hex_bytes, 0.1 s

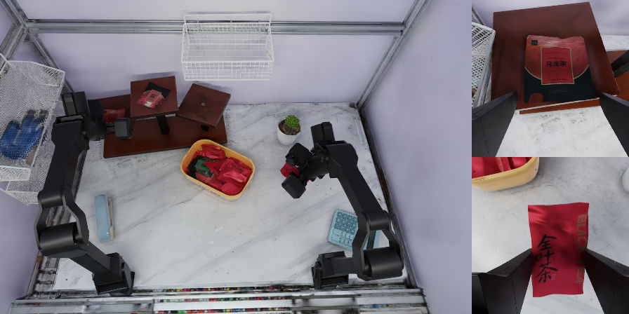R 209 835 400, -28 93 22, 65 2 76, 46. L -395 779 535, -3 78 63, 100 0 5, 81. Camera 967, 2 87 49, 100 -2 0

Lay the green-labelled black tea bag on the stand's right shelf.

80080080080080080085773387F7477AF7A98770D7
